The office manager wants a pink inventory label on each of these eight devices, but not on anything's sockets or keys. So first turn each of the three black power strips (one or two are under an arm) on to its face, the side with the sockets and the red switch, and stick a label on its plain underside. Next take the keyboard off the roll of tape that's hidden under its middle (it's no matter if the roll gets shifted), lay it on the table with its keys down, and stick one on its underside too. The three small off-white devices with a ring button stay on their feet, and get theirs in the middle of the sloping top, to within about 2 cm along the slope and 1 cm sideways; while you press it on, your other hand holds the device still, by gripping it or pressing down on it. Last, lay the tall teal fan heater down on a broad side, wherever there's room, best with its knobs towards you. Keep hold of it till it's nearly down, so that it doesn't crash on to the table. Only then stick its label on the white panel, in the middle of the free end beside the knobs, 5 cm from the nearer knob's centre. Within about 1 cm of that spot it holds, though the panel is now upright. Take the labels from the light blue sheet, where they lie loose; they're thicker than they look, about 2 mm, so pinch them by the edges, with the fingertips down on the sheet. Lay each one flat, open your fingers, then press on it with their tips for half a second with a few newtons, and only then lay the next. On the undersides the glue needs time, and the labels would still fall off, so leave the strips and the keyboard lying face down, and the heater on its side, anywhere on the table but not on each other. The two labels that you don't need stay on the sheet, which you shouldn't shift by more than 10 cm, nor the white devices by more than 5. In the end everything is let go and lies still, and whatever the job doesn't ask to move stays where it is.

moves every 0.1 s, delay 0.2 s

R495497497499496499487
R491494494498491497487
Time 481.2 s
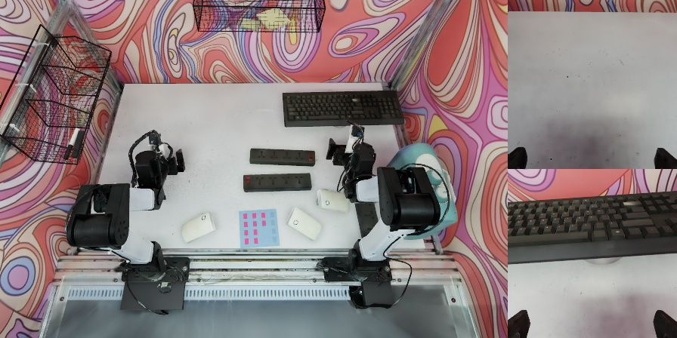C563 R580718387503535594600504495093 L426721382499545589600501501093

R484488489496484495493
R477483485495478494500
R474484482493475493500
R471488481491473492500
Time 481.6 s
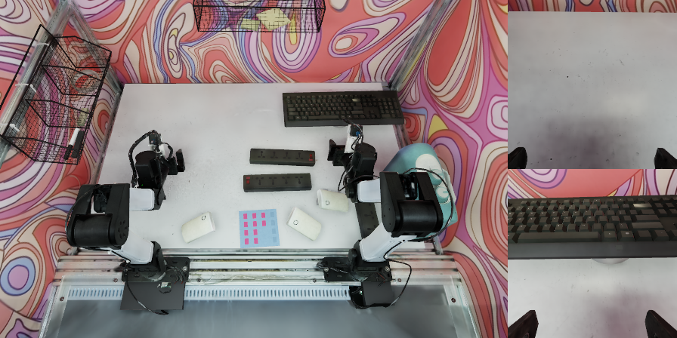C563 R578715386496536593600502503081 L426721382499545589600501501093

R470491481490472492500
R470490480490471492500
R470490478490471492500
R470490477490471492500
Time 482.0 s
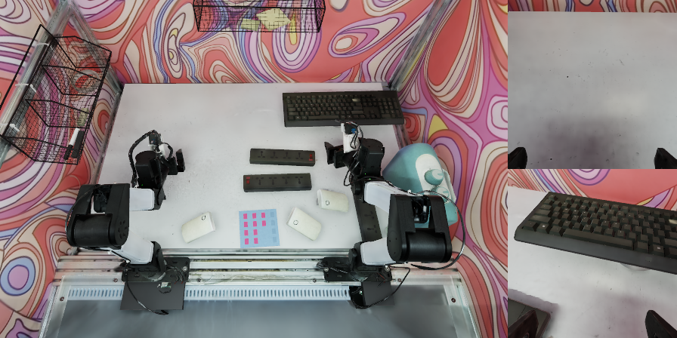C563 R571709381477542588596496527081 L426721382499545589600501501093

R470491476490471492500
R470491474490471492500
R470496473490471493500
R470499472490471493500
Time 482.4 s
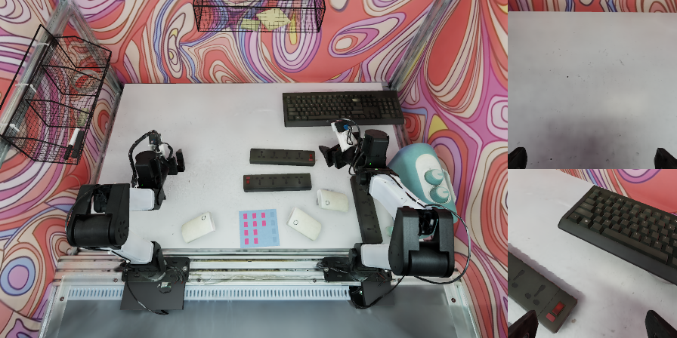C563 R564704378460551577586491551081 L426721382499545589600501501093

R468507471491470493500
R467514470490470493500
R468521470489470494500
R469522471489470494500
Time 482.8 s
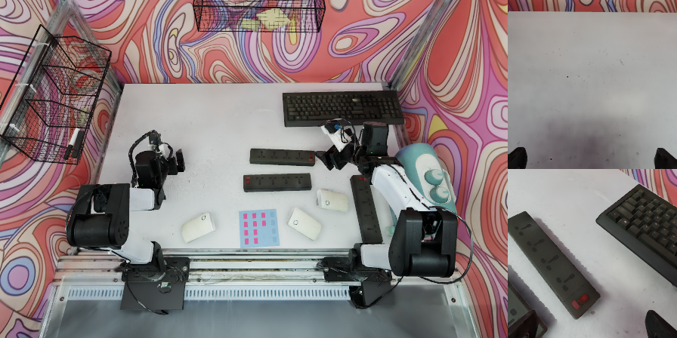C563 R557703373448559561570488571081 L426721382499545589600501501093

R470520472491470494500
R470518472492470494500
R471518471492471495500
R471517471491471495500
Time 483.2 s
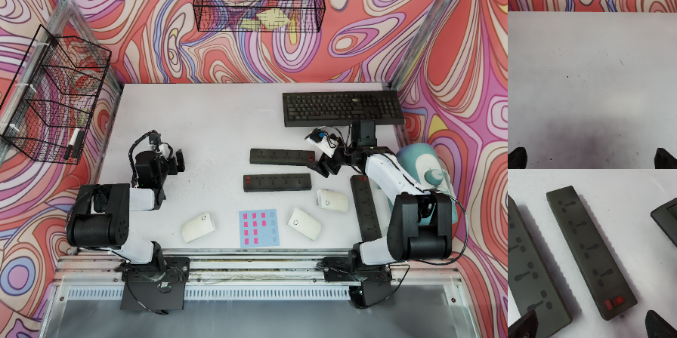C563 R549710367440569540547490588081 L426721382499545589600501501093

R473517472491473496500
R476515474491475496500
R481512476492479497500
R486510479493484498500
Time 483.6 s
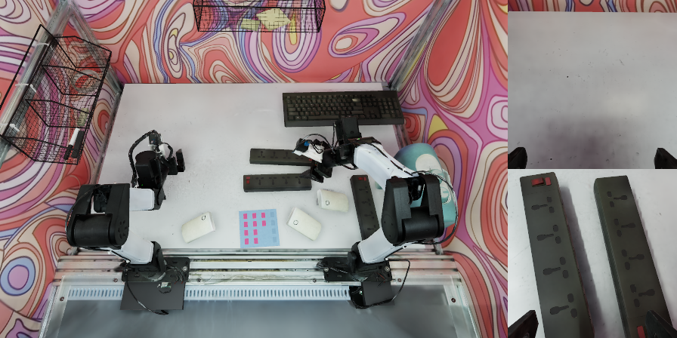C563 R541716362438576519522493597081 L426721382499545589600501501093

R489509482493488499500
R491509484494491500500
R492509487494492500500
R493508488494493500500
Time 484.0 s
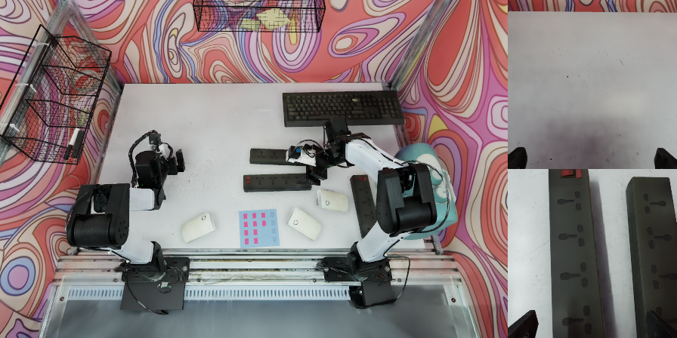C563 R537720359438578508508496600081 L426721382499545589600501501093

R493508488494494500500
R493507488495494500500
R494504489495495500500
R495503490495496500500
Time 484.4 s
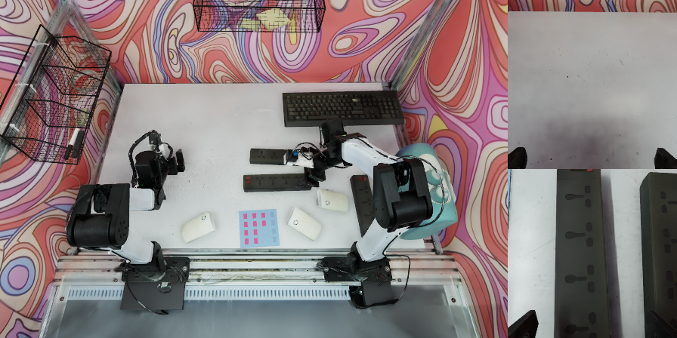C563 R536723358439579504503497600081 L426721382499545589600501501093

R496502491495497501500
R497501491495497501500
R497500491495498501500
R496500491495498501500
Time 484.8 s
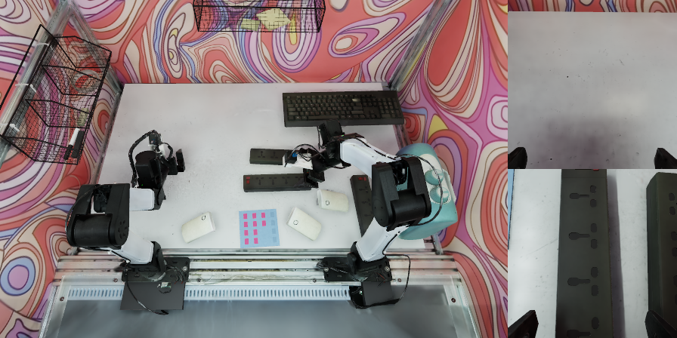C563 R535724357439579502500498600081 L426721382499545589600501501093

R496499492496498501500
R497499494497498501500
R498498496
R498499498
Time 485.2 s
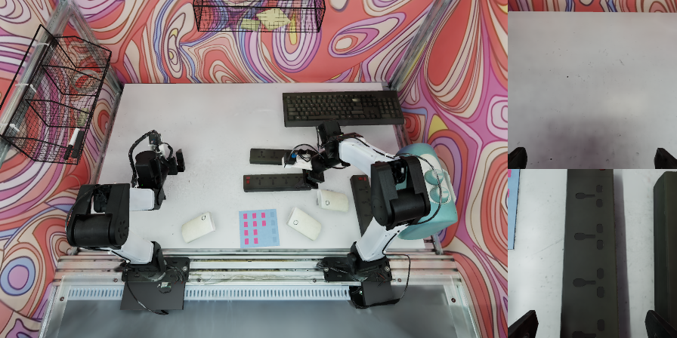C563 R535724356440580499499500600081 L426721382499545589600501501093

hold
hold
hold
hold
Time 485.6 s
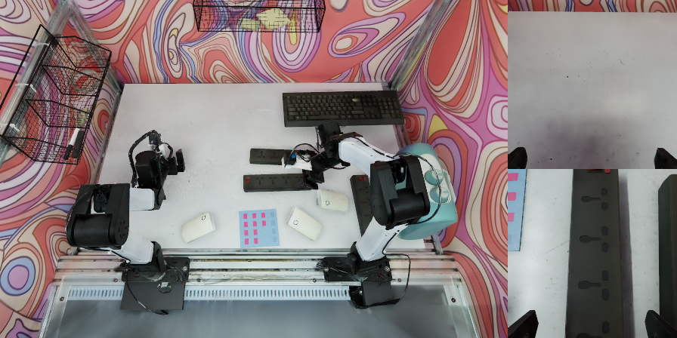C563 R535724355439579498498502600081 L426721382499545589600501501093

hold
R496506501
R491512501
R485521501
R482526502
R483528501500503500500
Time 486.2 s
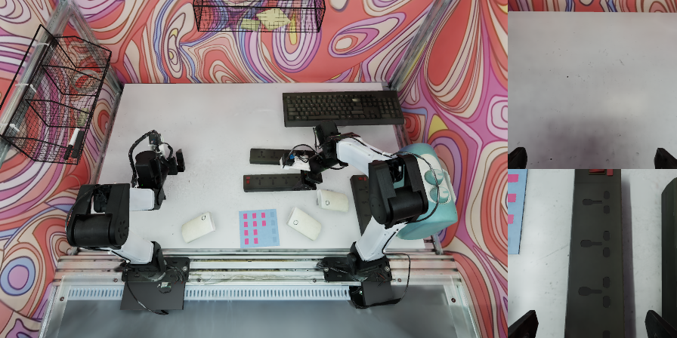C563 R533725355439579497496501600081 L426721382499545589600501501093

R485525503500504500500
R492516505501504500500
R497509506502504500500
R501505505502504499500
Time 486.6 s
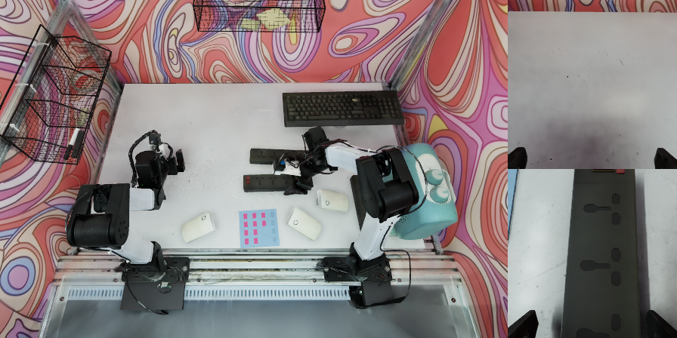C563 R527733354438578495495503600081 L426721382499545589600501501093

R502504502501503499500
R503505501
R503505500
R503504500
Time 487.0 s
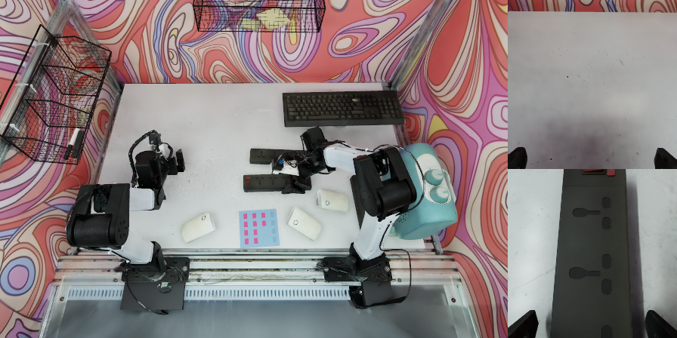C563 R526733356437578497497502600081 L426721382499545589600501501093

R503503500500501498460
R502501501501501498460
R502501501501501499460
R502501500500501499460
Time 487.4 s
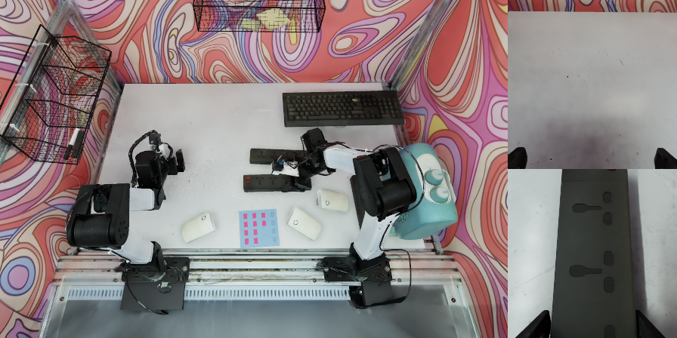C563 R526734355438578497498502600059 L426721382499545589600501501093

R502501500500500499460
R502501499500500499460
R502495500
R501489500
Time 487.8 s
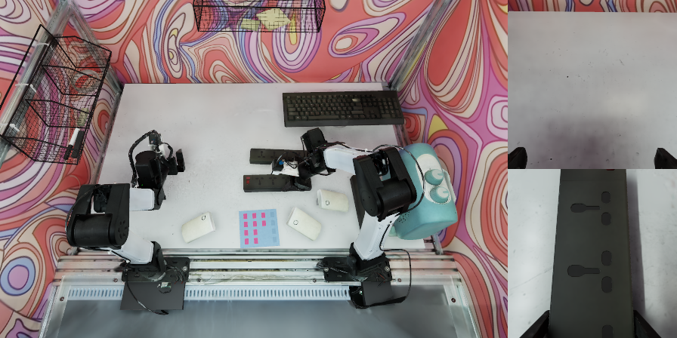C563 R526734355438578497498502600057 L426721382499545589600501501093

R501480500
R501471500
R500472501
R497475503
R494478505502499504490
R493479506503499505490
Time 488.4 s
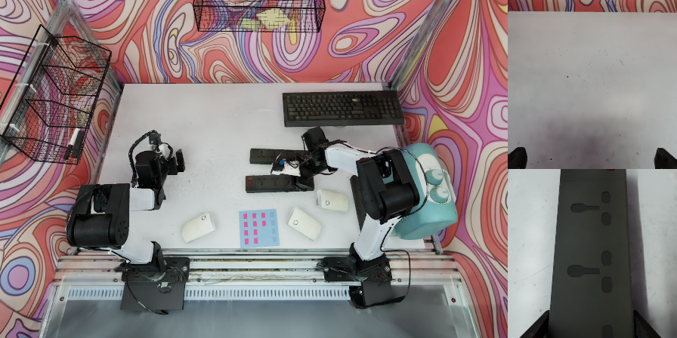C563 R528733354442581496500504600057 L426721382499545589600501501093

R493479506503499505490
R492480507504499505490
R493484506503499505490
R494491503502499504490
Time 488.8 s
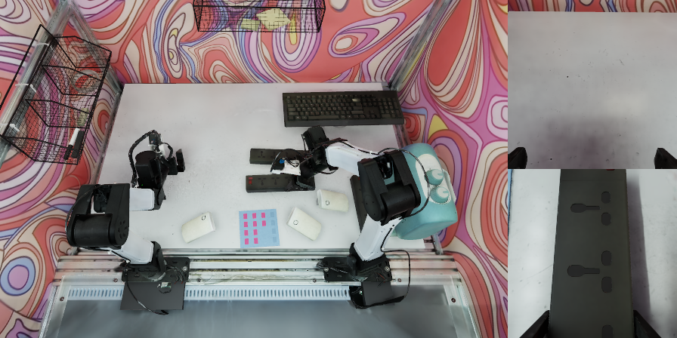C563 R528730354442581496500504600057 L426721382499545589600501501093

R495496499500499504490
R497499498499499503490
R497499499
hold
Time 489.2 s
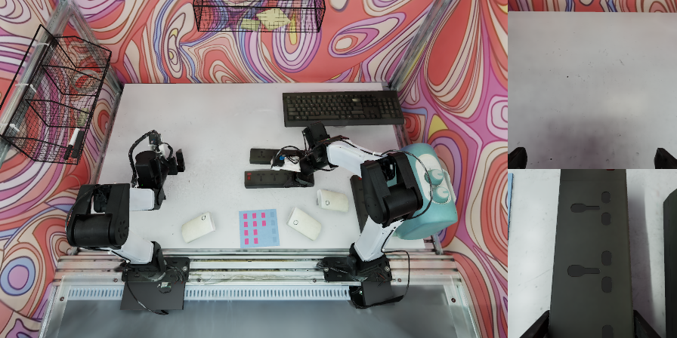C563 R527727356440580498499501600057 L426721382499545589600501501093

hold
hold
hold
hold
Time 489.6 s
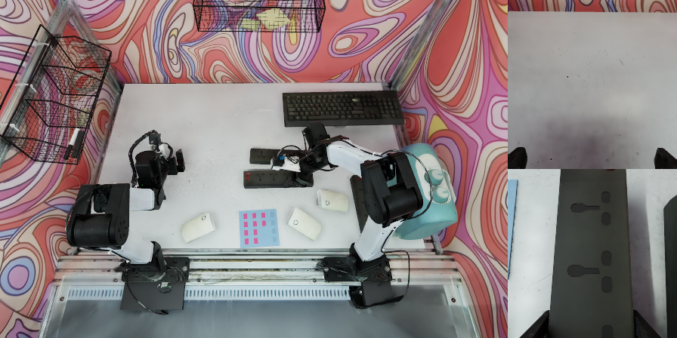C563 R526727355439579498499502600057 L426721382499545589600501501093

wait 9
R498491501499503501490 L505497501502504502500
R495481503497505502490 L509494502504508503500
R489475507494512504490 L516489504507514505500
R483471510491517507490 L523485505509519507500
R479474509488520509490 L526483504511522509500
R477475510487522511490 L528483502512523510500
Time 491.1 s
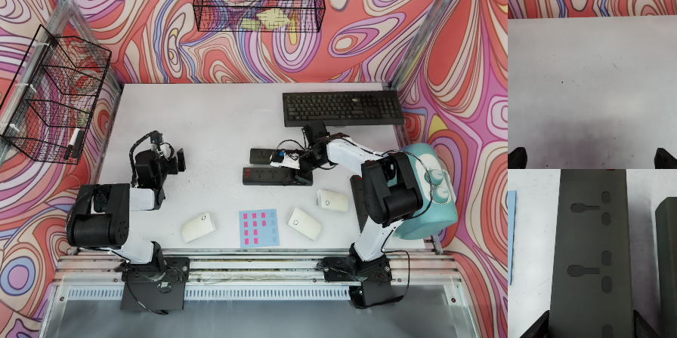C563 R525724357438578498505506600057 L428719383503542591600503495093

R476475512487522512490 L528482500513524511500
R475475514487522512490 L528482499514524512500
R474473515487522513490 L527480497515524512500
R473473515487521514490 L527480495516523512500
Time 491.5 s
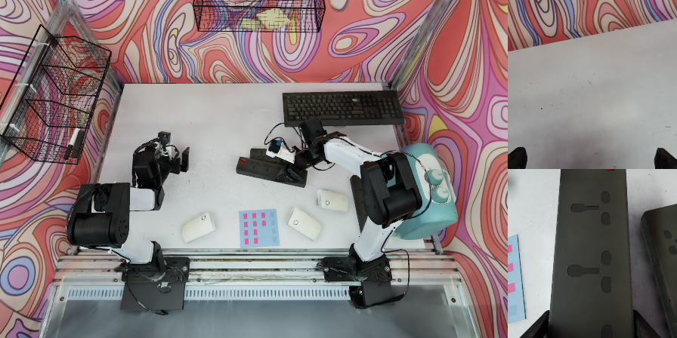C563 R520721358432574500524522595057 L435714384519533592596512476093

R473472515486520514490 L526481493516522513500
R473472515486519514490 L526481492517522513500
R473471514485519515490 L525482490517522513500
R473471514484518515490 L525482488518521513500
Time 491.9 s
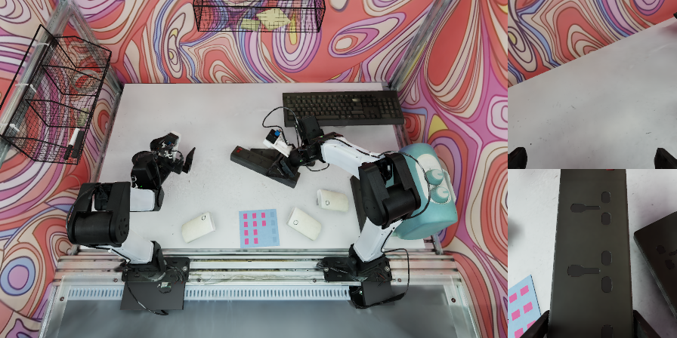C563 R514717360426567502539540583057 L442709383535523591588527460093

R474471513484517515490 L524483487518521513500
R474471512484516515490 L524483485519520513500
R474471512483515515490 L523484484519520513500
R474470511483514515490 L522485482519519513500
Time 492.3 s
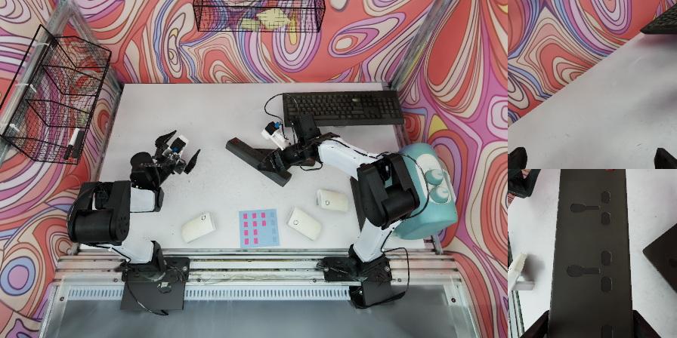C563 R508712362420560504547560565057 L448704381550514586575543450093

R474470511482513515490 L521485481519519513500
R474470510482512515490 L520487480520518513500
R474470509482511515490 L519488479520518513500
R475470508482510514490 L518489478520518512500
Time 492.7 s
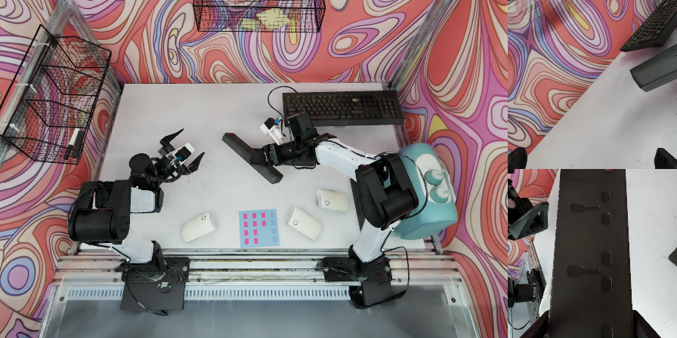C563 R502707362414551504548577543057 L454699377563505578560560447093

R475469508482509514490 L517490477520517512500
R476468507482509514490 L516491476520517512500
R477467506481508514490 L516493475521517512500
R477467505481507513490 L515494474521516512500
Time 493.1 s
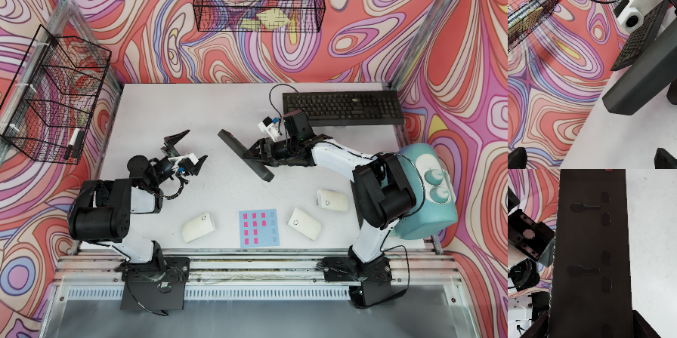C563 R496702362410543501542589518057 L459695372574499567545576452093

R479468504482506513490 L518496477520515512500
R480470504485505511490 L519496480518513510500
R483472505488504510490 L518497484515512509500
R485475506492503509490 L517499490510509506500
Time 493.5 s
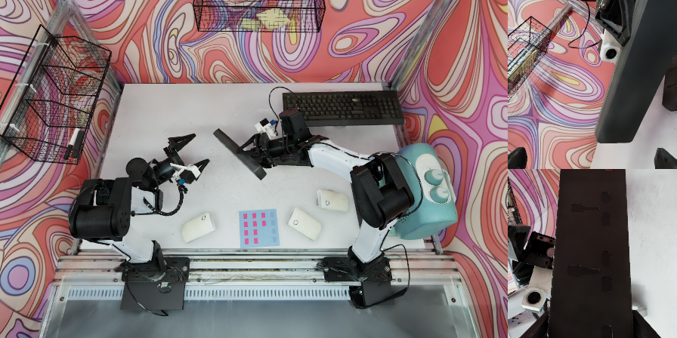C563 R491697361406534498534594492057 L463692366583494556530588464093

R487477507495503508490 L514500496506506504500
R488478507498503508490 L513499501504504502500
R489478506499503507490 L511500503502502501500
R489479506500502507490 L510501504
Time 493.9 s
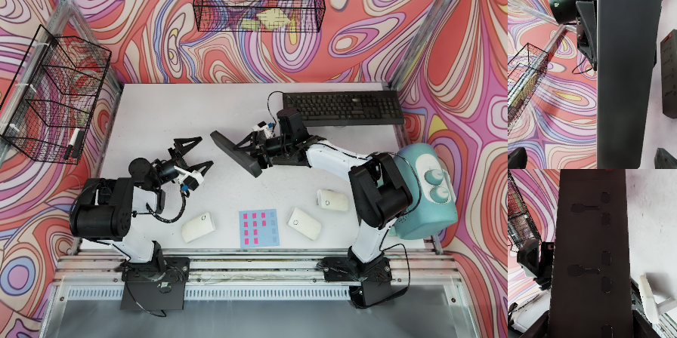C563 R488694360405529495530592475057 L467691363587494549523593471093

R490480505500502507490 L509500505
R491481506502502507490 L506500506
R492483507505502506490 L504501506
R493485508507502505490 L502503504
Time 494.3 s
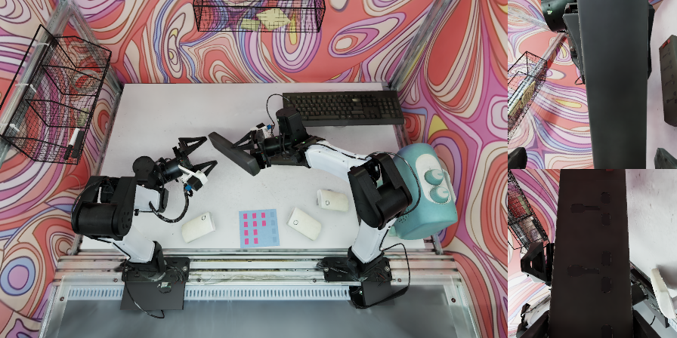C563 R487692359404526494527590467057 L470691363589493546522594472093

R494487508508502504490 L501504504
R494488508508502504490 L501504504
R494488508508502504490 L501504503
R494488508508502504490 L501503503
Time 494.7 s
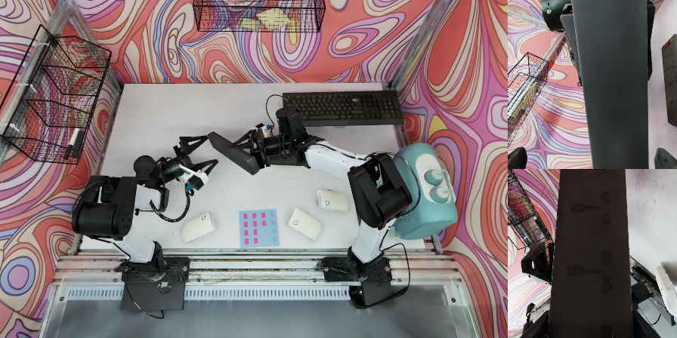C563 R487691359403525493526590465057 L471690364588493546522594473093

R495490508507502504490 L501502502
R497492508506502503490
R499496506504502501490
R500499504
